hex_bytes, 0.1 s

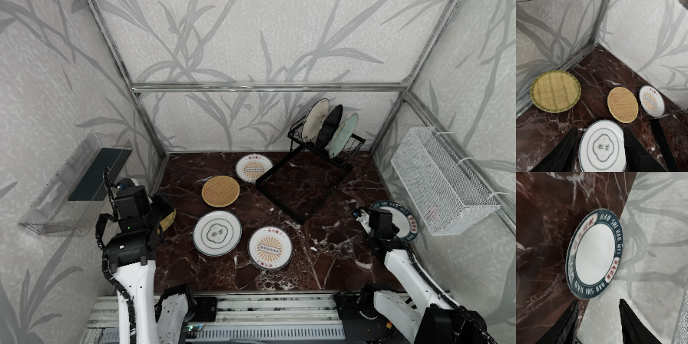R 482 784 369, 60 60 52, 47 -80 38, 43. L -306 583 364, -21 56 80, 79 -39 48, 47. Camera 883, 0 77 64, 100 0 0

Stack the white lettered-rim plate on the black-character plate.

7F57E681F8067F97FD8788008008008008008007FF
